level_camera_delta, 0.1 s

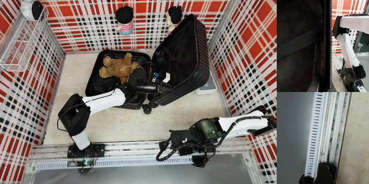R 161 788 147, -36 93 -8, -20 1 98, 0. L 164 629 374, 99 4 -13, -13 -4 -99, 7. Camera 930, 0 86 50, 100 1 0

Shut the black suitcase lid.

R500500500 L454465535502485486494
